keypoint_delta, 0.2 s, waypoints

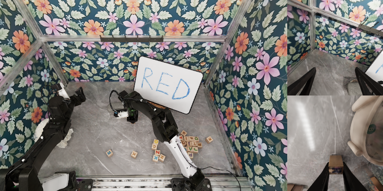R -68 866 495, -2 100 3, 0 -3 100, 29. L -383 613 525, -11 15 98, 94 -29 15, 93. Camera 895, 0 78 63, 100 0 0

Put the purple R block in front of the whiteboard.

R500502501502500475502499522 L500500500
